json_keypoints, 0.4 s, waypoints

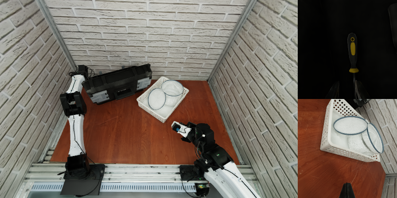R 217 -216 162, 83 31 -46, 56 -45 70, 0. L 609 334 54, 44 -50 -75, -89 -15 -43, 25. Camera -118 -12 816, 62 -2 -79, 0 -100 3
{"right": {"points": [117.7, -254.0, 217.3, 211.6, -212.0, 154.6, 222.7, -221.0, 168.5]}, "left": {"points": [556.5, 394.2, 143.0, 589.3, 330.8, 43.9, 629.7, 337.8, 63.2]}}

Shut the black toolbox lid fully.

{"right": {"points": [117.7, -254.0, 217.3, 211.5, -211.9, 154.5, 222.7, -221.0, 168.4]}, "left": {"points": [512.4, 396.1, 291.9, 567.4, 337.9, 199.7, 602.9, 344.4, 228.2]}}
